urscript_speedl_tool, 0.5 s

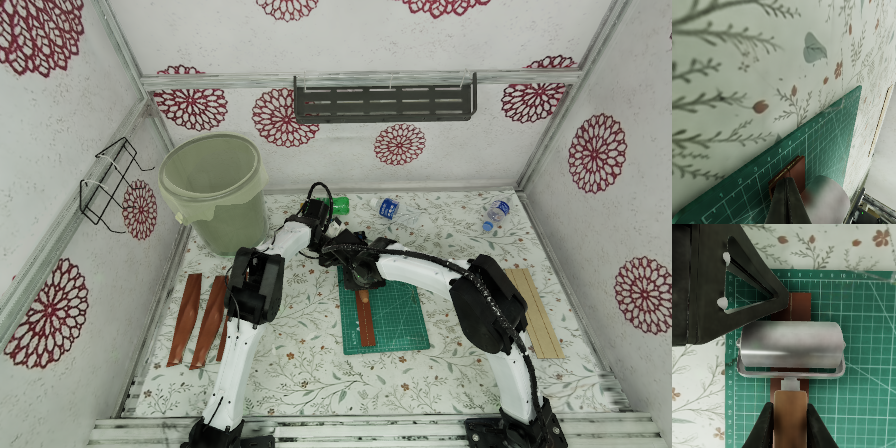R 54 827 490, -3 93 37, 100 0 8, 23. L 34 857 576, 71 70 2, 70 -71 -4, 0. Camera 878, -1 77 64, 100 2 0

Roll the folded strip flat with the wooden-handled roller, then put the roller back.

speedl(in_tool([0.001, 0.000, 0.000, 0.00, 0.01, 0.00]), a=5) # right
rq_move(255) # right
speedl(in_tool([0.000, 0.000, 0.000, 0.00, 0.00, 0.00]), a=5) # left
rq_move(255) # left
